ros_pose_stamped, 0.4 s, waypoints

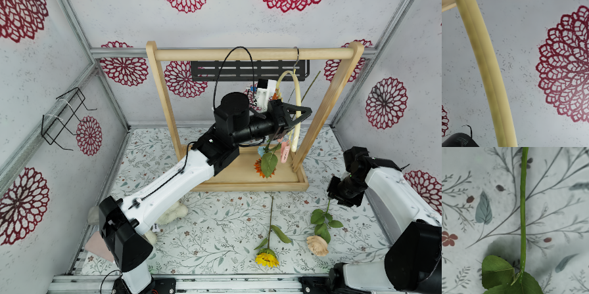R 262 -363 109, 10 -5 -99, -57 -82 -2, 30. L 310 -146 481, 22 -97 15, -39 5 92, 6. Camera -59 59 798, 64 -1 -77, -1 -100 0
right_pose: {position: {x: 0.2620, y: -0.3632, z: 0.1088}, orientation: {x: 0.954, y: -0.296, z: 0.054, w: 0.008}}
right_gripper: {position: 0.0298}
left_pose: {position: {x: 0.3104, y: -0.1460, z: 0.4808}, orientation: {x: 0.652, y: -0.050, z: 0.221, w: 0.724}}
left_gripper: {position: 0.0059}

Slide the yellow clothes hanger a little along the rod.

right_pose: {position: {x: 0.2562, y: -0.3639, z: 0.1102}, orientation: {x: 0.953, y: -0.300, z: 0.039, w: 0.010}}
right_gripper: {position: 0.0300}
left_pose: {position: {x: 0.3116, y: -0.1462, z: 0.4790}, orientation: {x: 0.654, y: -0.047, z: 0.220, w: 0.722}}
left_gripper: {position: 0.0000}
